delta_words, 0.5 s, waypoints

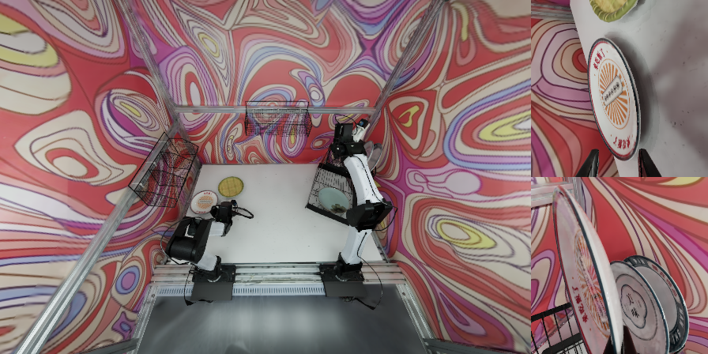R 457 476 614, 80 27 54, 57 -7 -82, 5. L -299 832 440, -59 47 66, 36 88 -31, 30. Camera 892, 0 77 64, 100 0 0

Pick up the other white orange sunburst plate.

R left 1 down 5 away 2 tipnear 1 ccw 1 close 5 L left 6 down 15 near 12 tipnear 4 ccw 1 tipleft 2 close 1
